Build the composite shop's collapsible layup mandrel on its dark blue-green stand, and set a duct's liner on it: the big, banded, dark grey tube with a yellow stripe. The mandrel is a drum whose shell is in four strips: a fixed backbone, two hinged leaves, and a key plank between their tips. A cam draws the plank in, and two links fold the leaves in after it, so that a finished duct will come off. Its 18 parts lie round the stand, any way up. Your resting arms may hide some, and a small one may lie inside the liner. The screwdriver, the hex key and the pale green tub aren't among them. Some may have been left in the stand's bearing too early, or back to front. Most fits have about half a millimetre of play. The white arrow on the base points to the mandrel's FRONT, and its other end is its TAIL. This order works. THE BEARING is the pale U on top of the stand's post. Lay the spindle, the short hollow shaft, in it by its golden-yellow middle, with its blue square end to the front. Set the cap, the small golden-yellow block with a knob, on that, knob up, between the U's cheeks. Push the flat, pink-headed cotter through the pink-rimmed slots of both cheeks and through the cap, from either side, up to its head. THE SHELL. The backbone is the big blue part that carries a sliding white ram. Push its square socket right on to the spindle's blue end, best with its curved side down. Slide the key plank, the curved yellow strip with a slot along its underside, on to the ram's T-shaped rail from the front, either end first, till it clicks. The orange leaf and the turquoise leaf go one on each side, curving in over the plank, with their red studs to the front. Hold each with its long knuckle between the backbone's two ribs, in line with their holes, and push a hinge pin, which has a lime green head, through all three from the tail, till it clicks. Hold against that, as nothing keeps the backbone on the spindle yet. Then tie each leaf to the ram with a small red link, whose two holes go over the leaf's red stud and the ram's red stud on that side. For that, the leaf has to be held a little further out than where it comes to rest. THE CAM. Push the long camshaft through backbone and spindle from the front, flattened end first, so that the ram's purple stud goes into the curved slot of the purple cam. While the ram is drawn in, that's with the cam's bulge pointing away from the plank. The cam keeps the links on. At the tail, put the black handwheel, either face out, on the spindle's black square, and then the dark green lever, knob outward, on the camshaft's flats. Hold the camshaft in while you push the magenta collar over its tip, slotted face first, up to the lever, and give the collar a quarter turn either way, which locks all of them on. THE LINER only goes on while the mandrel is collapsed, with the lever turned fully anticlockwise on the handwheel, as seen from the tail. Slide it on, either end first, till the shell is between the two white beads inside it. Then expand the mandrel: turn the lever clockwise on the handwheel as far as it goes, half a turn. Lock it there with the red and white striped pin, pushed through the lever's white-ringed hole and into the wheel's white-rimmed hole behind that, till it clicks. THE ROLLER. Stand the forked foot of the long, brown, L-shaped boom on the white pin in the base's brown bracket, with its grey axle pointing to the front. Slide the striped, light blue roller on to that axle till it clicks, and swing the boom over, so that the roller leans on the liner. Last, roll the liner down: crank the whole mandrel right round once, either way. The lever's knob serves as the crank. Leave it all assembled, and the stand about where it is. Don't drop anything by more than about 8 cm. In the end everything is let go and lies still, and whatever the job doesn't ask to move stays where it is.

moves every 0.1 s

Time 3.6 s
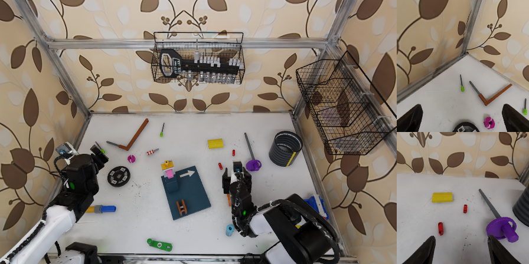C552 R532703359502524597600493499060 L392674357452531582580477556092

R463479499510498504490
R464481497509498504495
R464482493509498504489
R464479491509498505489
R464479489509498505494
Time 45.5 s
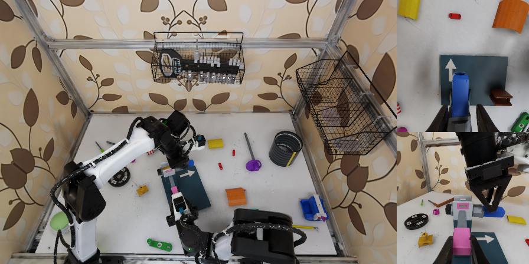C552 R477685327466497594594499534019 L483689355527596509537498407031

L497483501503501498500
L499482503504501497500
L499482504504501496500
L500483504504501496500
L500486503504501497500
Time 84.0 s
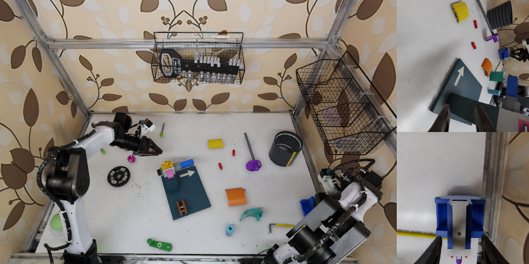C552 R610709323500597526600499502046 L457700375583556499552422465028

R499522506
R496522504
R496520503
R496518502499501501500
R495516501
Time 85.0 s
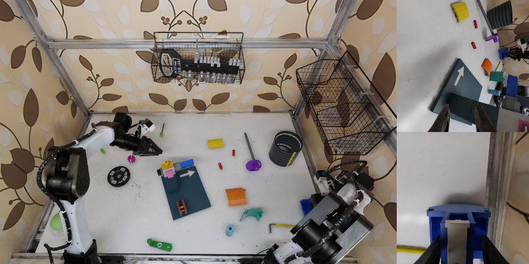C552 R610716325500596526600499503040 L457700375583556499552422465028

R494508497498502502460
R495508497498502502468
R496508497498501501468
R495508497498501501468
R494501496497501502490
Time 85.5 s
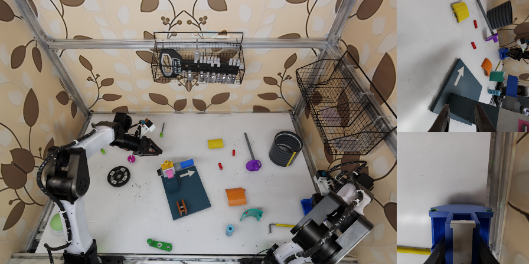C552 R609716325500596526600500502033 L457700375583556499552422465028

R492493494497501503490
R494480496497501502490
R498468498498500500490
R501469500
R504475501501500497490
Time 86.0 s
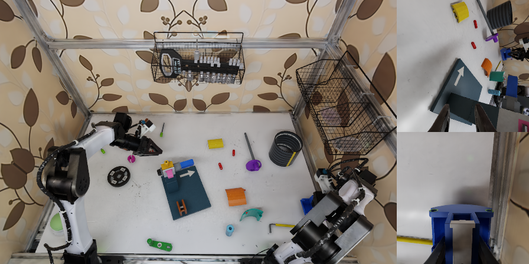C552 R608712325497597524600503502032 L457700375583556499552422465028

R502483500501501497490
R501487499
R503487500502500497490
R504487501502500496490
R505488502502500496490
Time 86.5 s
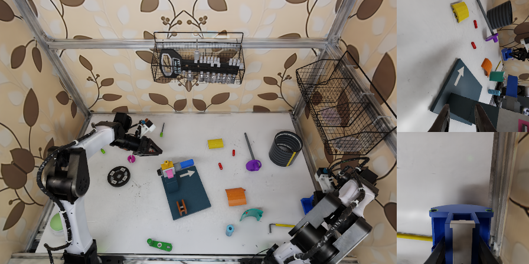C552 R608710324497597524600503502032 L457700375583556499552422465028

R505491502502500497490
R503496501
hold
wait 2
R485500499504495497490
R470500499507491493490
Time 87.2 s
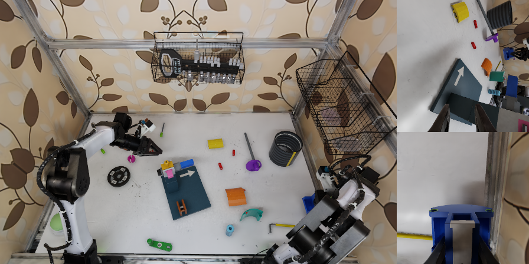C552 R607708324501596527600499503032 L457700375583556499552422465028

R465501498508489493490
R461503500509485493490
R463505504511483492490
R470507505509486494490
R466506506509483494490
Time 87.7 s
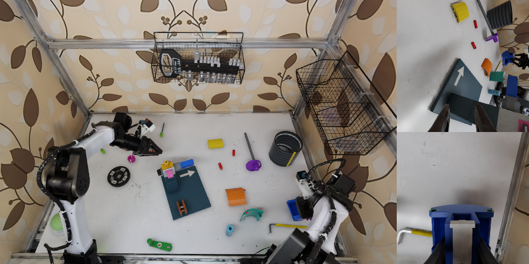C552 R592707322505593536597487519032 L457700375583556499552422465028

R466505508509482494490
R460506509509478494490
R458505509507476495490
R461501512506475495490
R463498514505475496490
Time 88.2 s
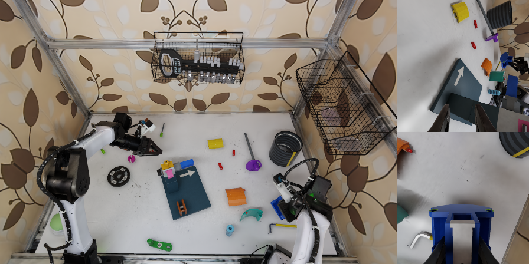C552 R576707325501589545587477544032 L457700375583556499552422465028

R465494515503475496490
R466492515500475497490
R467487517499475497490
R469480520498475496490
R469478523498476496490
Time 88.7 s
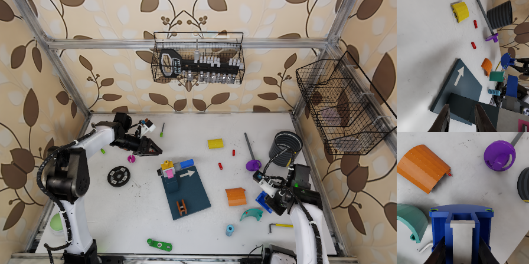C552 R562701331488589543566474571032 L457700375583556499552422465028

R469479522496476496490
R480488515497484497490
R480490514496484497490
R476490515495482496490
R479492515495484497490
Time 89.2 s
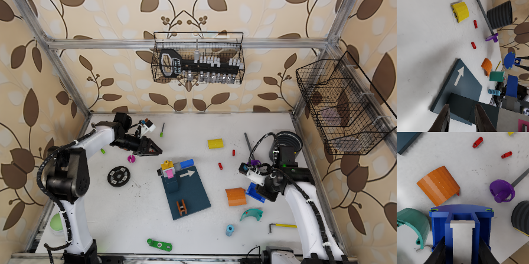C552 R551694337481592535545476586032 L457700375583556499552422465028

R476491518496482498490
R474492518495482497490
R477494515495484498490
R472495518496482498490
R471497517495481498490
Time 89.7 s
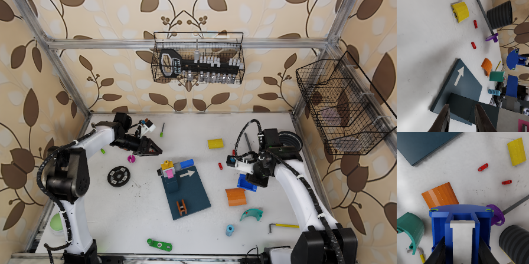C552 R542690345477594527525479594032 L457700375583556499552422465028

R474499515495484499490
R469501517495482499490
R467502516494481499490
R469503515495482500490
R466505516496482500490
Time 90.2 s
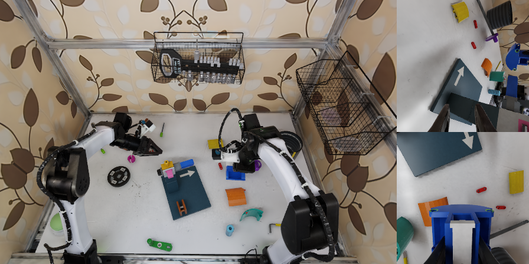C552 R531688353475595518504483598032 L457700375583556499552422465028

R465507514495481501490
R465507513496482501490
R461509515497482501490
R462511512497482501490
R462511512497483501490
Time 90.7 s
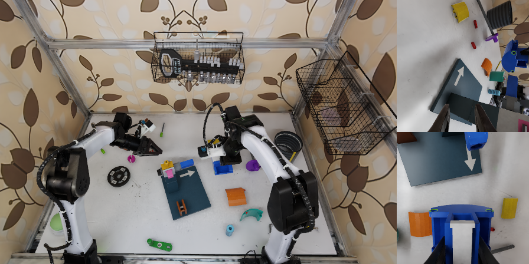C552 R517688360473596511483484597032 L457700375583556499552422465028

R465511510497485502490
R471511505497488502490
R475510503497490501490
R479510501497492501490
R482510501497493501490
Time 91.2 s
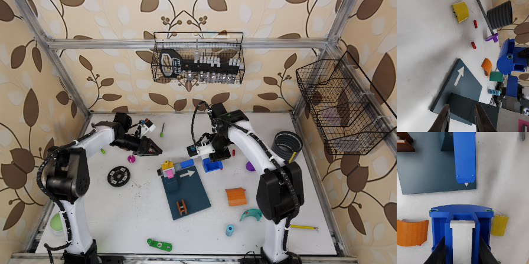C552 R508689363471595508471483594032 L457700375583556499552422465028

R485510500497495501490
R486510499497495501490
R485509498497496501490
R484509497497496501490
R484510498497496501490
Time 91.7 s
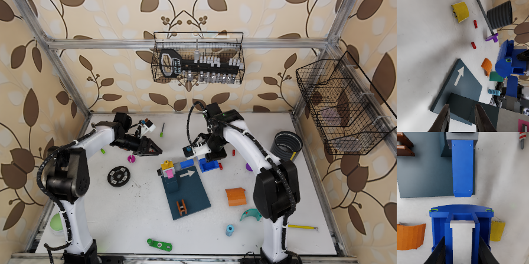C552 R504690364471595508468482593032 L457700375583556499552422465028

R487510498497497501490
R491510499497498501490
R494510499497499501490
R494510499497499501490
R494510499497499501490
R494509499497499501490
R495509500497499501490
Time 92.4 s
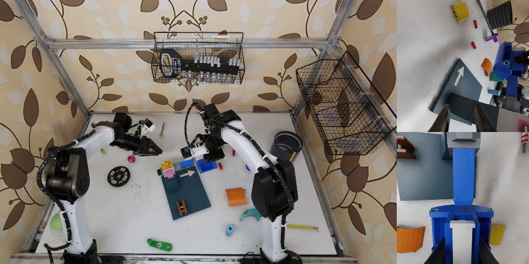C552 R503691363471595506466484593032 L457700375583556499552422465028

R495506500
R497502500
R498499500
R499497501
R500498501
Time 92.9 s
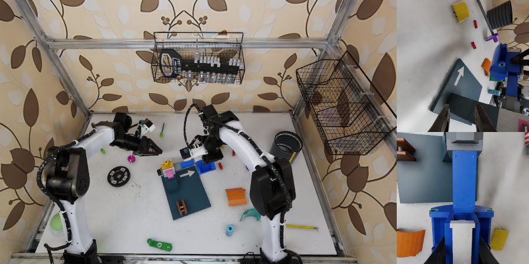C552 R501692363470595504466485593032 L457700375583556499552422465028

R500498500
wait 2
R499498500
R498498500501500501490
R498498500
R498499499
R499499499
R499499498
R499499498
R499499498
R499499498
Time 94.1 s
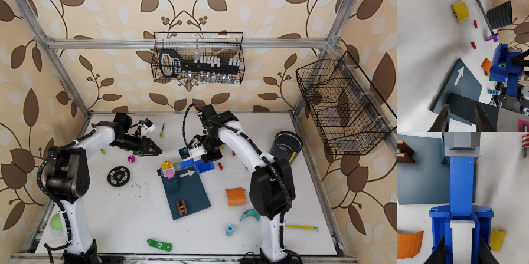C552 R500692363469595505465484592032 L457700375583556499552422465028

hold
hold
R500499498
R499499498
R499499498
R499499498
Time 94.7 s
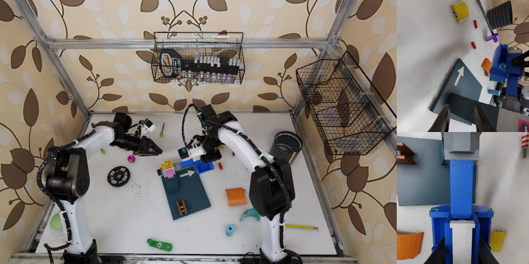C552 R500692363469595505466484593032 L457700375583556499552422465028

hold
hold
R500499499
R499500499
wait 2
R500499499
R499500499
R498500498
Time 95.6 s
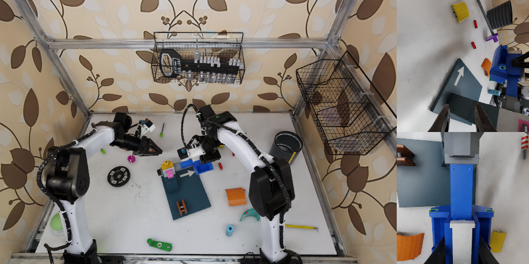C552 R499692363469595505466484593032 L457700375583556499552422465028

R497500498
R497500498
R498499499
hold
hold
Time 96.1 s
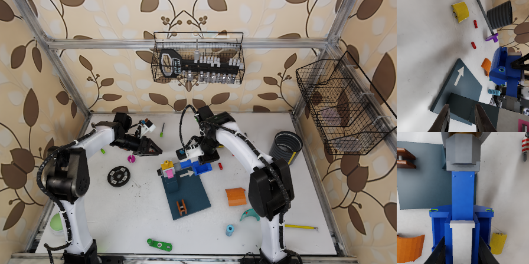C552 R498692362469595505466484593032 L457700375583556499552422465028

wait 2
R497499499
R492499497
R488499496500501499490
R487499496
R487500496
R487499497
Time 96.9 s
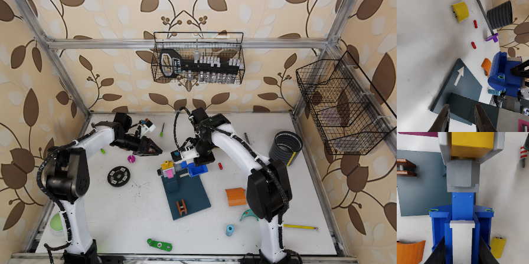C552 R493692360469595505466484593032 L457700375583556499552422465028

R486499497499500500490
R485499496
R489500497
R487501496
R485501496497498502490
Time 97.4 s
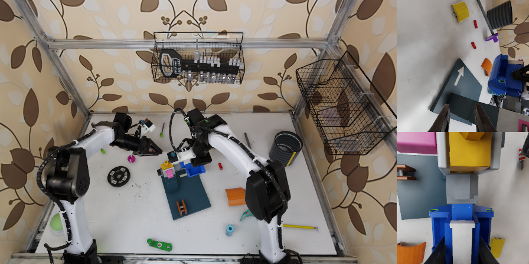C552 R491691359470595507467483593032 L457700375583556499552422465028

R483500495497498503490
R485500496497498503490
R485500495497498503490
R484500495497497504490
R482500494497497504490
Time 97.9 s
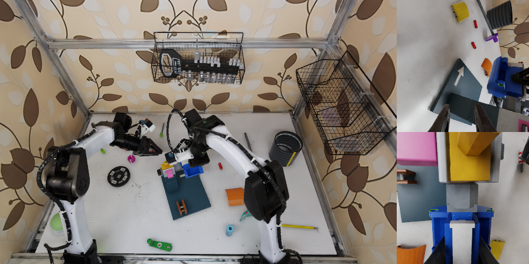C552 R489691359470595507467483593032 L457700375583556499552422465028

R483500494497497504490
R484500495497497504490
R486499495497497504490
R486499495497497504490
R486500495497497504490
R486500495497497504490
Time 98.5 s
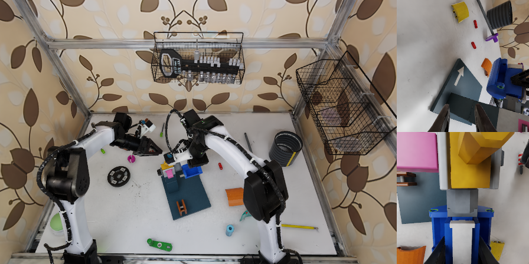C552 R488692358470595506466483593032 L457700375583556499552422465028

R487499496497497504490
R489499496497498504490
R492498497498498503490
R492498497499498504490
R493498497499498504490
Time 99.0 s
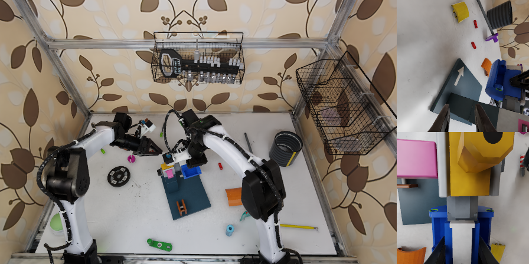C552 R487692358470595505466484593032 L457700375583556499552422465028

R493498497499498504490
R493498497499498504490
R493498497499499503490
R493498498499499503490
R493498498499499503490
R494498498499499503490
R493498498499499503490
R493498498499499503490
R493498498499499503490
R497499499500499502490
R500500500500500500490
R500499500500500500514
R500499500500500500513
R500499500500500500512
R514506506502503493500
R527512513503506488500
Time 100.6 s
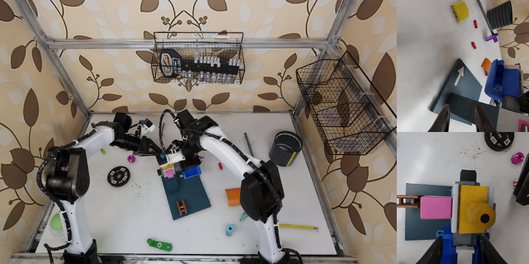C552 R479688354458591499462484591043 L457700375583556499552422465028

R530513515504507487500
R532506511503506486500
R531499506503504486500
R527485504504503488500
R524473506506502491500
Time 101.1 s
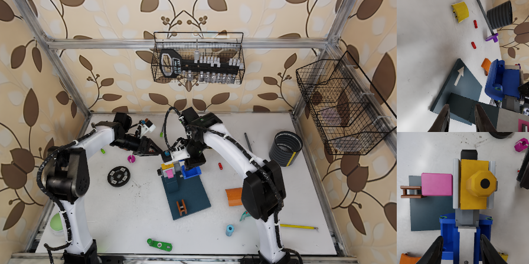C552 R484686355462593499465487593043 L457700375583556499552422465028

R520477508506502492500
R519489506505501491500
R517500503504501491500
R515504503504501490500
R514504505505501491500
